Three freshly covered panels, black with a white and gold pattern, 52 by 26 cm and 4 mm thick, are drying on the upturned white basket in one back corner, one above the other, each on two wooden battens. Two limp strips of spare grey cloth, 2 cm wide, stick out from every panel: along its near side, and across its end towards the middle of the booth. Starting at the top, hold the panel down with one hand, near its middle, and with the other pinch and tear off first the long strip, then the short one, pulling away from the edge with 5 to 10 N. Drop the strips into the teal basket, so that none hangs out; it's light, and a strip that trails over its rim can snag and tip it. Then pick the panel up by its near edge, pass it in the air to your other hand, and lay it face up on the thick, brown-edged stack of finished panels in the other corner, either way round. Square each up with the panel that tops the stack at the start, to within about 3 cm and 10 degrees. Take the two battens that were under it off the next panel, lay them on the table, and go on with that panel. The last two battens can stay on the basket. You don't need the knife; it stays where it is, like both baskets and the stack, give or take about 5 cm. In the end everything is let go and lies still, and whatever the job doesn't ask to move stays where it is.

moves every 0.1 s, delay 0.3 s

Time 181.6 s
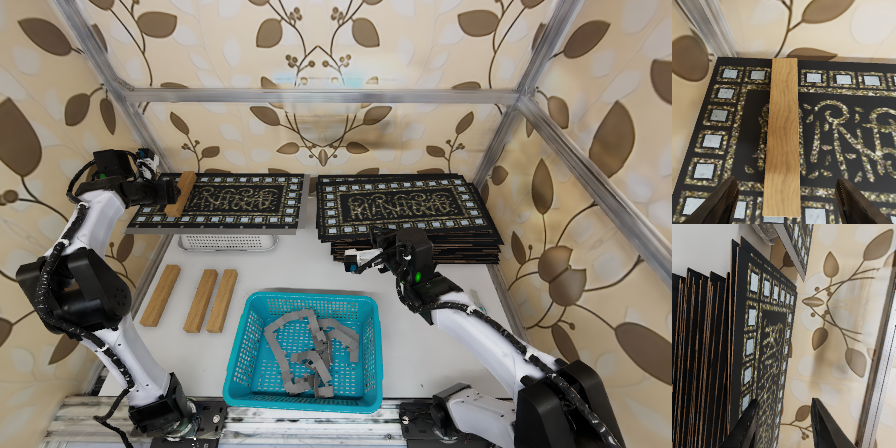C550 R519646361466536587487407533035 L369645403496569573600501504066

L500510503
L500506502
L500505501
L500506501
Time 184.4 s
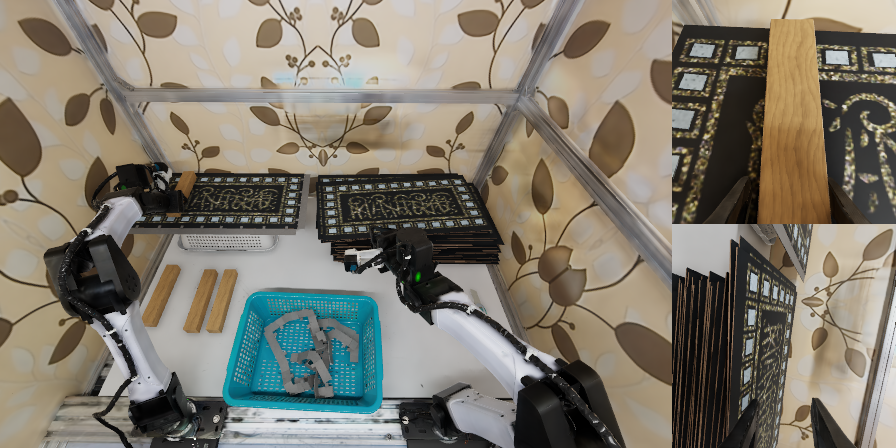C550 R519646361466536587487407533035 L367663408498571570600499504042

L500492495499500500485
L502478488
L503464480
L507462457
L510461436501501501490
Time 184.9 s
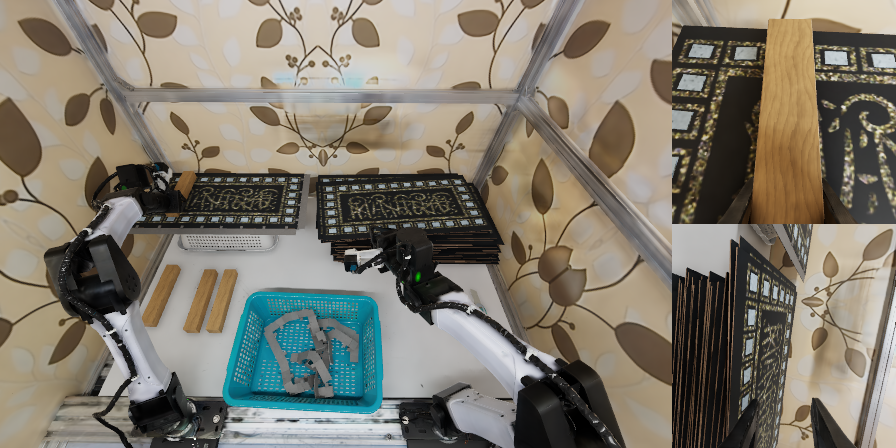C550 R519646361466536587487407533035 L367663408498571570600499503036

L511466417503502502490
L509468414506503503490
L509473416508503503490
L510477420509504504490
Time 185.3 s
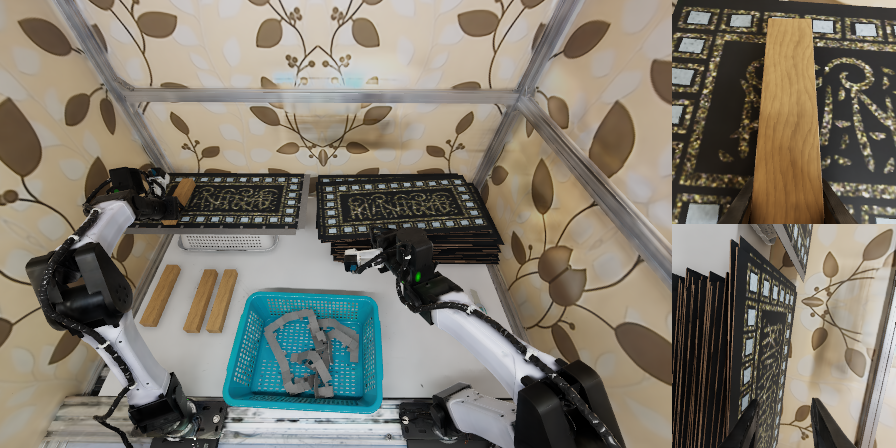C550 R519646361466536587487407533035 L371660394500576565600497504036

L511479421510505504490
L512481421509505504490
L512493429508506504490
L513507436506506503490
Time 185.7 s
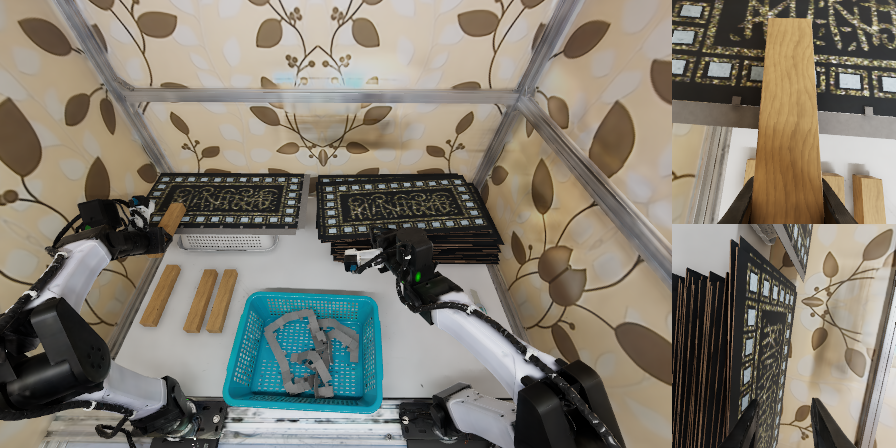C550 R519646361466536587487407533035 L374658363501577564600496504036

L512536458503506502490
L509557476502506502490
L506568493504506502490
L499566503507504504490
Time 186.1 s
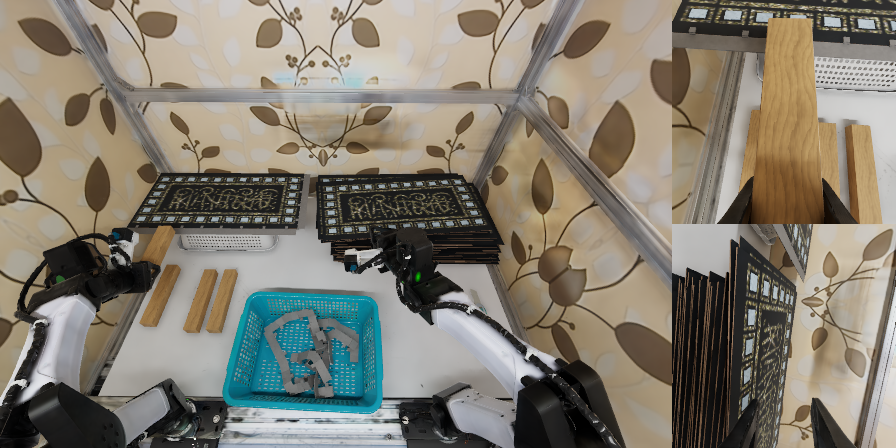C550 R519646361466536587487407533035 L376658339499573568600497504036

L492550512511503507490
L489535517514503509490
L486515521515503510490
L486505521515502510490
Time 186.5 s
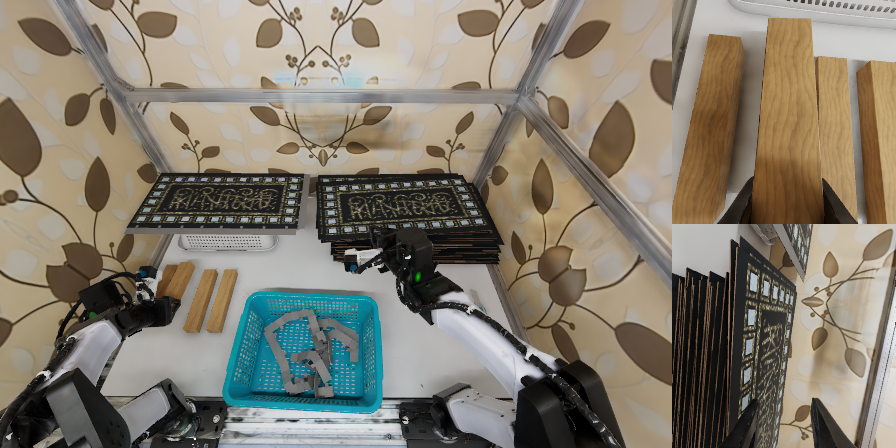C550 R519646361466536587487407533035 L382687329506579561600491502036

L489501514510501508490
L492500509508501506490
L494498505506501505490
L495497504505501504490
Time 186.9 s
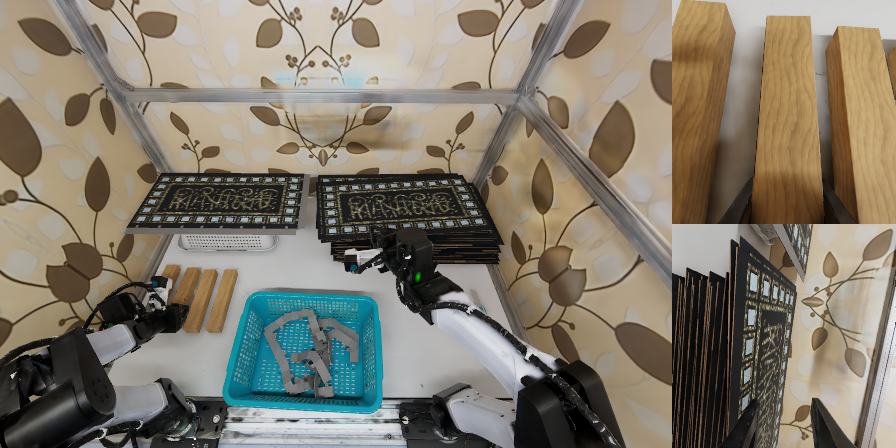C550 R519646361466536587487407533035 L380698332505575566600494500036

L496496502504500503490
L496495502503500503490
L497495502503501503490
L497495502503501503490
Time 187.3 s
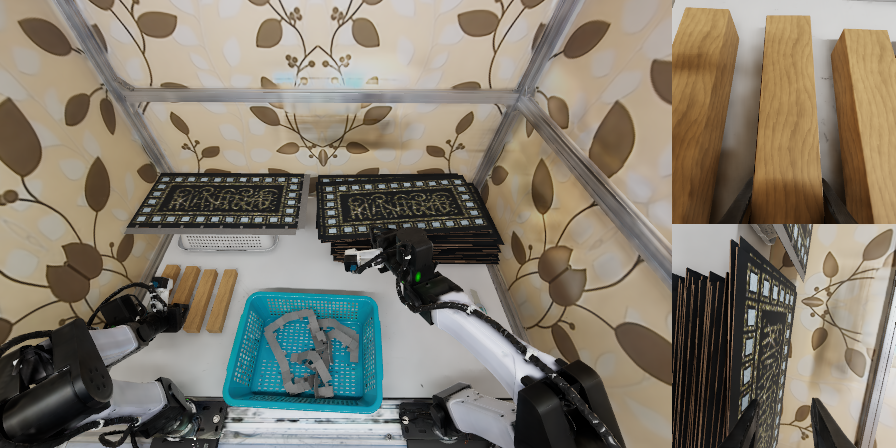C550 R519646361466536587487407533035 L379699333503573568600496499036

L497495502503501503490
L498495502503501502490
L498495503502500502490
L499495503
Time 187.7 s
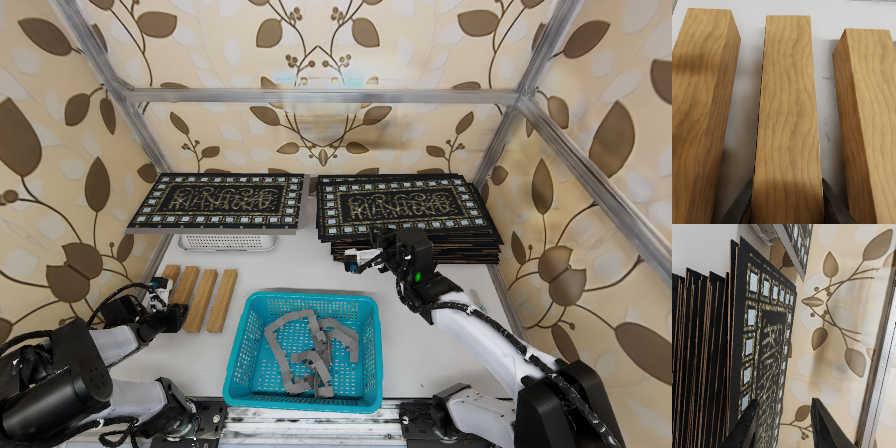C550 R519646361466536587487407533035 L379699333503573569600497499036

L500496502
L501498501
hold
hold
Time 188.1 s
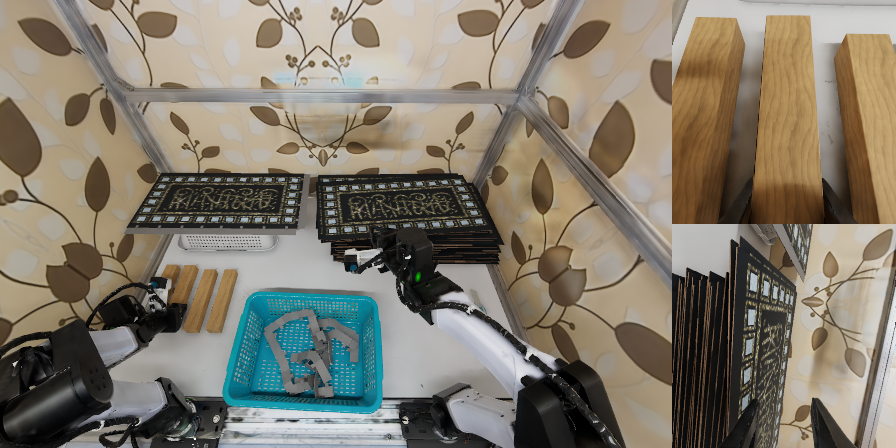C550 R519646361466536587487407533035 L378698334501572570600499499036

hold
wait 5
L500501500500500499514
hold
hold
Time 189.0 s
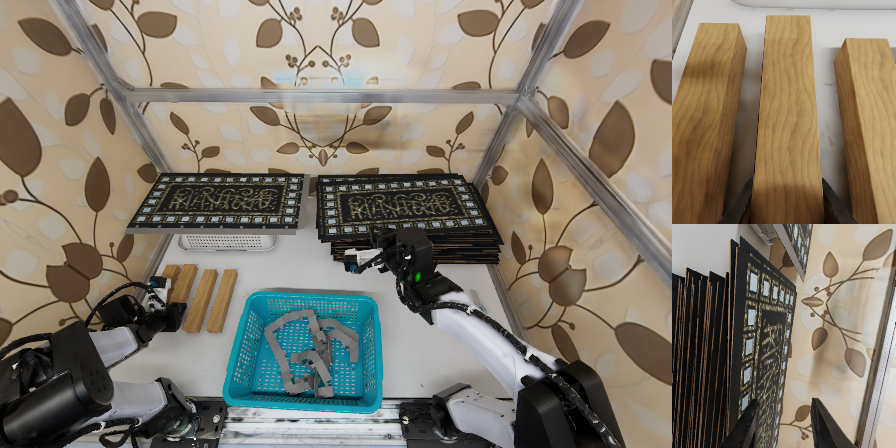C550 R519646361466536587487407533035 L378697334501571570600499499036

L501502499499500499490
L501503498499500499490
L501503498499500499494
L501503498
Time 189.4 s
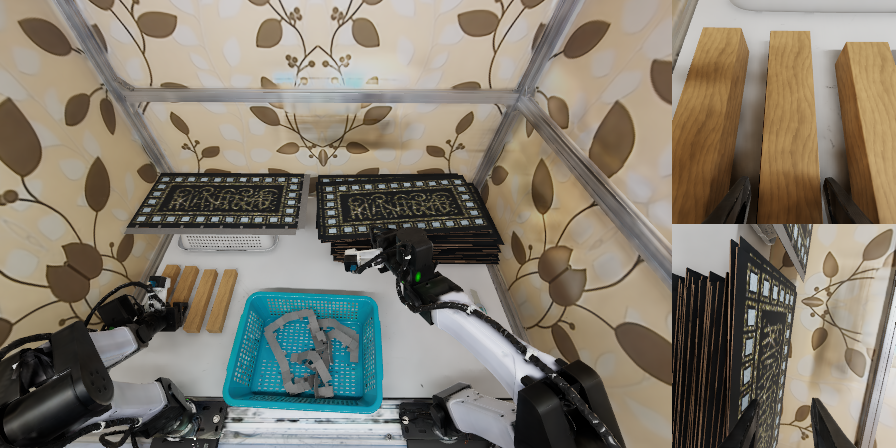C550 R519646361466536587487407533035 L378697334500570571600500499047

L502503498
L502503499
L502496499499501499513
L502490498499500499513
L501471501499500499512
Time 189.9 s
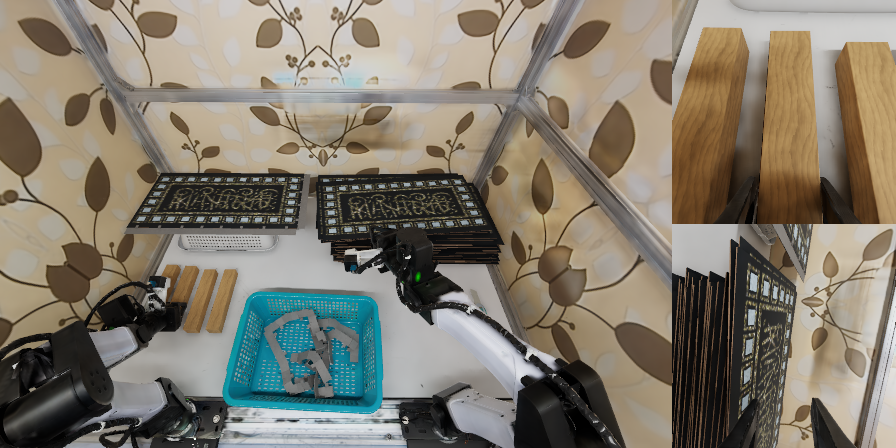C550 R519646361466536587487407533035 L378697334500570571600500499039

L500452506500500500505
R493501500 L499434514
R487501500499500501500 L503428514497500498500
R467502500499498502500 L506430515494500496500
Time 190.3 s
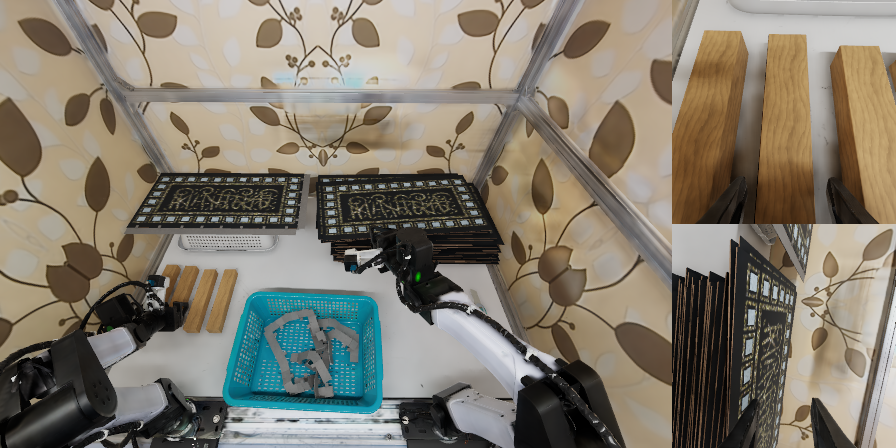C550 R519646361466536587487407533035 L378692334501570571600500499055

R451502501500497503500 L505432515492499496500
R434503502500497504500 L509446524491501496493
R427504503500498505500 L511459534491503496493
R424502505500499506500 L516485549490508496483
